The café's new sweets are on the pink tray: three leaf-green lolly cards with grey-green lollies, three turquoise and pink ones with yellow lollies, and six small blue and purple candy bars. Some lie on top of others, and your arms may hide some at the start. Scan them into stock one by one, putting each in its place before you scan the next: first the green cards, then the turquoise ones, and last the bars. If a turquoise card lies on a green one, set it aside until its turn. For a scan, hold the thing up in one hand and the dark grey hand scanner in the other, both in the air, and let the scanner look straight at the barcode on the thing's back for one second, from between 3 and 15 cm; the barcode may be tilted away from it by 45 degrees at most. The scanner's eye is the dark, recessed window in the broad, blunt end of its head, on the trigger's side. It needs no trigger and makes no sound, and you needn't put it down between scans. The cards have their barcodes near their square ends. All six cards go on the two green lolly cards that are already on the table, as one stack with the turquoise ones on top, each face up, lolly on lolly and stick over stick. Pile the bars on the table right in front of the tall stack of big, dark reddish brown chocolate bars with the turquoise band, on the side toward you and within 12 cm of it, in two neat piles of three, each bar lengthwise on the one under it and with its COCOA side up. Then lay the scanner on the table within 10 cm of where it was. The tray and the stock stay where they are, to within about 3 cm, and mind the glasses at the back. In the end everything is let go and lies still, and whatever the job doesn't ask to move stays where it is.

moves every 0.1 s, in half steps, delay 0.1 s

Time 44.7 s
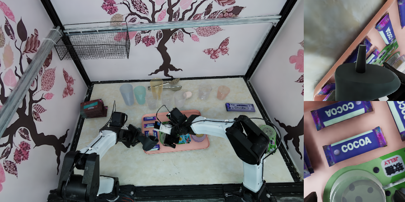C552 R509716349453587511525502597089 L477706345557578526547443568033

hold
hold
hold
hold
R500500500502500499465
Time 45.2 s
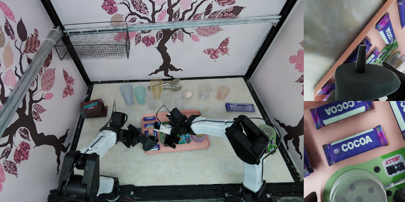C552 R510716349453588510525502597089 L477706345557578526547443568033

R500498500502500499465
R501498502502500499481
R503500501502500499491
R503498501502500499491
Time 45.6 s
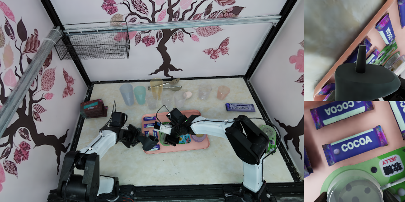C552 R510716349453588511525502597064 L477706345557578526547443568033

R503498501502500499491
R503484501
R503468501
R504446499501498502490
R504426494501494504490
R506412487502484510490
R502404482503474518490
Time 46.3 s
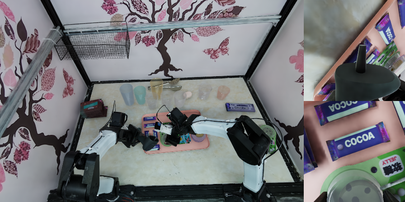C552 R511711347453588509521502598064 L477706345557578526547443568033

R504410473504464526490
R508420467502458532490
R511430457502454533490
R510438449500452534490
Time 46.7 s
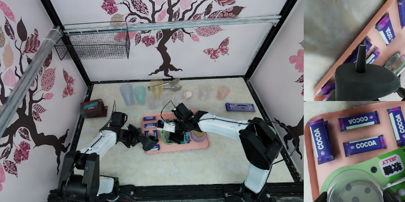C552 R513703345443582503507501600064 L477706345557578526547443568033

R509438447504450537490
R509434447505450541490
R509430447506452543490
R509428447509454544490
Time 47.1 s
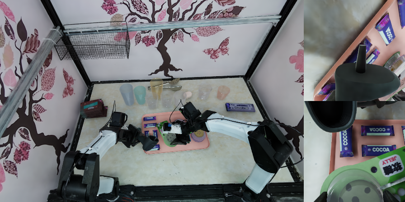C552 R515698339432573492486498599064 L477706345557578526547443568033

R509428445509456546490
R511428444510456548490
R511430446511458549490
R509428447511460549490
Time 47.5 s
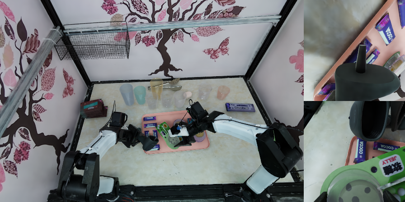C552 R518692333423561482469489594064 L477706345557578526547443568033

R509434451509466546490
R507436457508470542490
R503446469504478533490
R500456478502486523490
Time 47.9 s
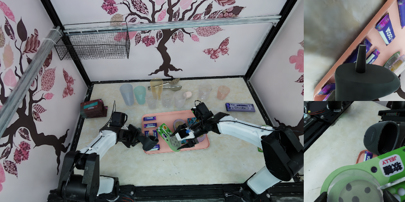C552 R519687329417549474459478589064 L477706345557578526547443568033

R500464483498490516490
R501468485497494514490
R501470487496494512490
R501472487495496510490
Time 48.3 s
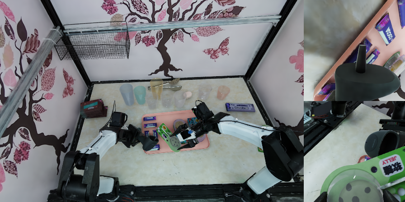C552 R519686328416547472458476587064 L477706345557578526547443568033

R502474489497496508490
R503482490496498506490
R502492495
hold
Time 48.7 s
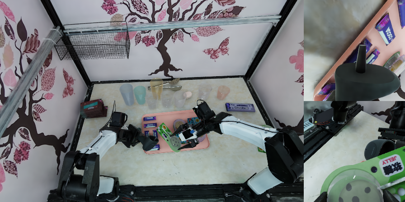C552 R519682327414542471458474587064 L477706345557578526547443568033

hold
hold
R500504500
hold
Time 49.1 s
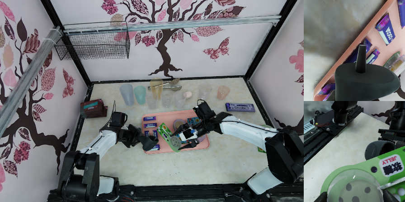C552 R519683327414542470458475587064 L477706345557578526547443568033

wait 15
R508504503496508495490
R517504506490514491490
R531504509482524486490
R543496516478532483490
R548496513474538478490
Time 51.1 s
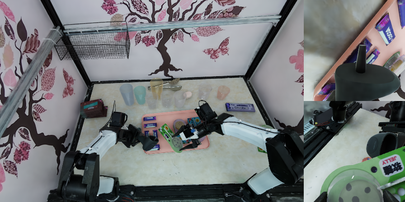C552 R523684327414544475465484592063 L477706345557578526547443568033

R550500513471540475490
R551506510466540474490
R554508511466542473490
R555510509464542473490
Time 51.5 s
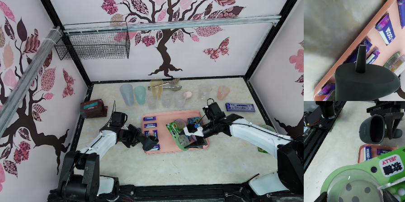C552 R530684330415551485483500598063 L477706345557578526547443568033

R556508506464542473490
R556510506464542473490
R558510505463542471490
R557512503463542471490
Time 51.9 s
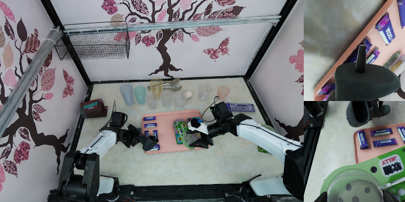C552 R538685332419558493504518598063 L477706345557578526547443568033

R558510505463542471490
R556506506466542473490
R555500509468540474490
R556494512471542475490
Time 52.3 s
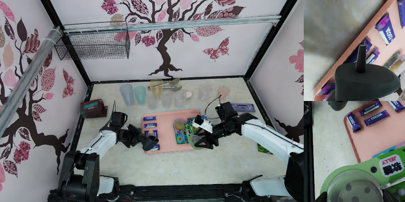C552 R546688332427568496527534590063 L477706345557578526547443568033

R555492515473542476490
R556494512474544478490
R556494511475546480490
R556492512477548479490
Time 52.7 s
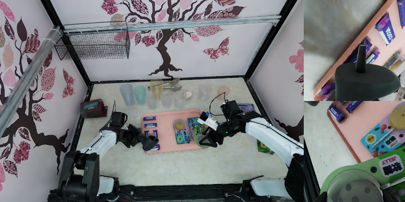C552 R554689334434575501550543576063 L477706345557578526547443568033

R556492512478548481490
R555492515478548481490
R557492514478550481490
R557492514479550480490
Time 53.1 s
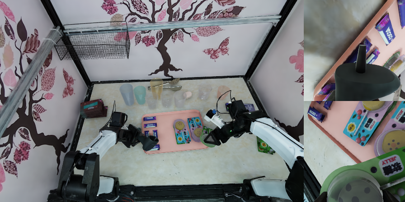C552 R562690335441581506569546555063 L477706345557578526547443568033

R557492514479550480490
R557492514479548480490
R557492514479548480490
R559492513479550480490
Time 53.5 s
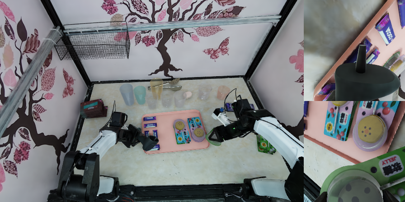C552 R570690337451587510585545528063 L477706345557578526547443568033

R560496511478550481490
R560498511475550480490
R560500511475548480490
R560500511475548480490
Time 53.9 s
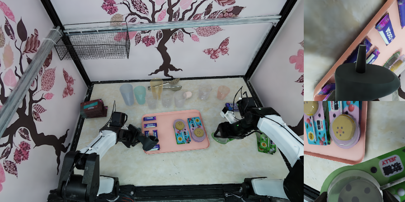C552 R577690338460591511591540504063 L477706345557578526547443568033

R561500508477550479490
R561498508479552480490
R562498510481552479490
R564498509483552479490
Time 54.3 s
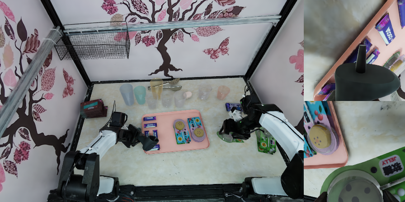C552 R585691340469595509592532476063 L477706345557578526547443568033

R565498511485552478490
R564498509485552478490
R565498511485554478490
R566498511485554478490
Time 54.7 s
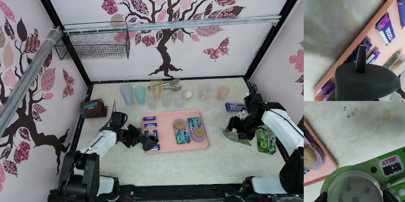C552 R593692341479597509584522451063 L477706345557578526547443568033

R566498509487554477490
R566496509487554477490
R566496509487554477490
R568496508484554476490
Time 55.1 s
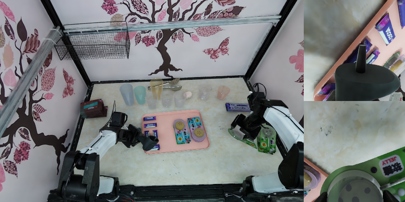C552 R601693343489599507569513429063 L477706345557578526547443568033

R569496507484554476490
R568496504484554476490
R568496504484554476490
R567494502484554476490
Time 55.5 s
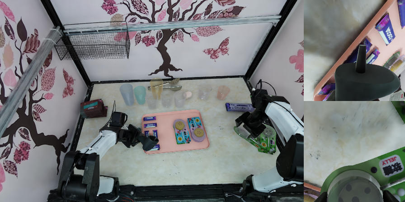C552 R609693345498600502549503413063 L477706345557578526547443568033

R569494501485554474490
R571494500487552473490
R570494498488552470490
R573494500490552468490
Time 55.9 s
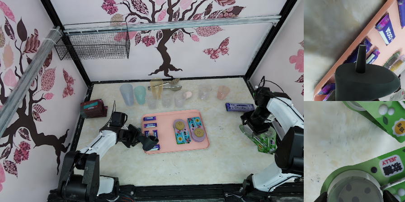C552 R617694346506600496524495403063 L477706345557578526547443568033

R573494500491554467490
R575494499491554467490
R577492498491554465490
R577492498491552465490
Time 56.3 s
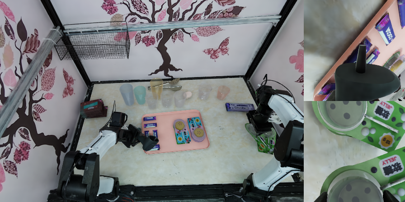C552 R625695348515598491497491400063 L477706345557578526547443568033

R577492498491552465490
R573492495491550465490
R568490493490544468490
R558488490491538471490
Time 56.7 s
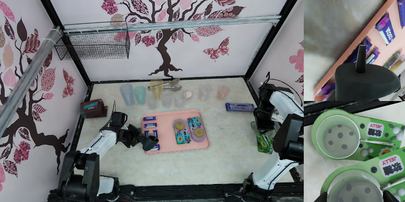C552 R633696350524596485472492404063 L477706345557578526547443568033

R544486487491526476490
R539486485489520478490
R537486485488518481490
R538488487488518481490
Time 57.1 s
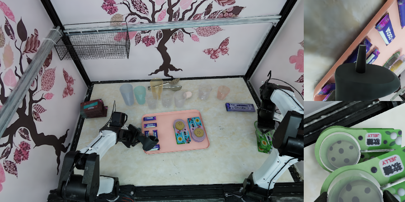C552 R637696351527595482459494409063 L477706345557578526547443568033

R540488487488518481490
R539488485488518481490
R537488485488516481490
R531488486487510484490
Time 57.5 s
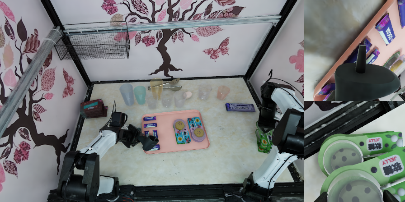C552 R640696351529593479451496413063 L477706345557578526547443568033

R524486484488504485490
R521486483487502488490
R521486483487500490490
R519486484489498489490
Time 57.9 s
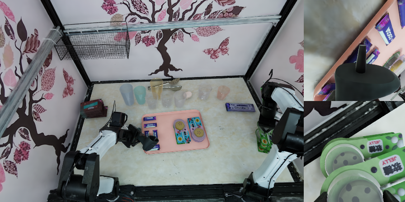C552 R641696352530593478448496415063 L477706345557578526547443568033

R519488484489498489490
R516490485490498491490
R513492489491498493490
R509494495494498496490
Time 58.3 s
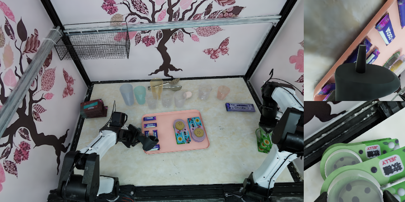C552 R643695350533591475448495415063 L477706345557578526547443568033

R503498497
hold
hold
hold
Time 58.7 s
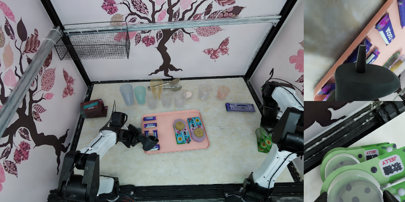C552 R643694349534590473448494415063 L477706345557578526547443568033

R517502504500514494490
R530504505499528487490
R530504505499528487490
R524514501500526489490
R516516496500522489490
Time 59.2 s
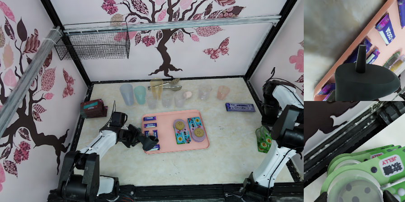C552 R647696351536588469440496420063 L477706345557578526547443568033

R514518499501520491490
R513514501501516491490
R510514503504510494490
R506514504504508494490
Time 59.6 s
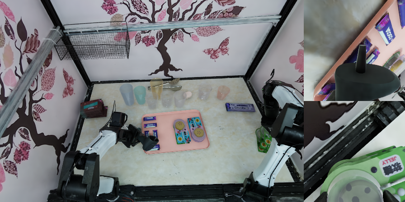C552 R649699350536587465434497425063 L477706345557578526547443568033

R503516503505506496490
R503522501503504497490
R502528499
R501524497
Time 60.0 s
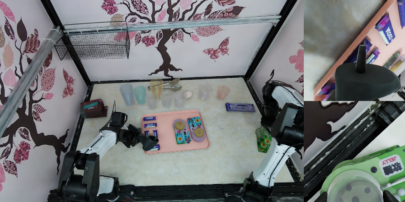C552 R650700351537587466434499425063 L477706345557578526547443568033

R500518500
R500512500
R499510498
R499510498
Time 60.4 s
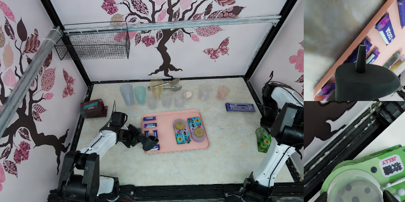C552 R650701351537587466433499425063 L477706345557578526547443568033

R499510498
R499510498
R499508498
R500504500
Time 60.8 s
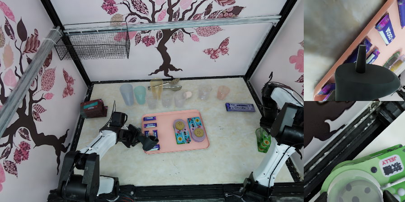C552 R650702351537587466433500426063 L477706345557578526547443568033

hold
hold
hold
R500500500500500500527
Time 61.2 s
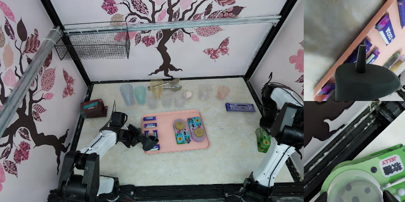C552 R650702351537587466433500426063 L477706345557578526547443568033

R500498500500500500527
R500500500500500500518
hold
hold
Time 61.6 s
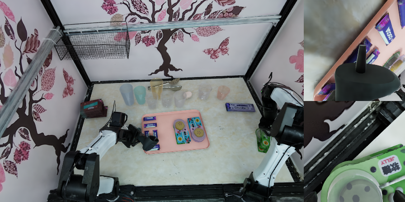C552 R650702351537586466433500426089 L477706345557578526547443568033

hold
R498484501
R498468501
R487454501498492505500
R477444502497486508500
R458454501495472515500
R441462502495462521500
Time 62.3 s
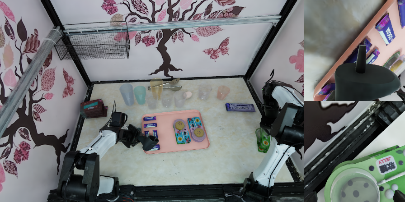C552 R649698350537586465435497424089 L477706345557578526547443568033

R424470504495452526500
R417476502495448530500
R415484501493446533500
R415488503494446534500
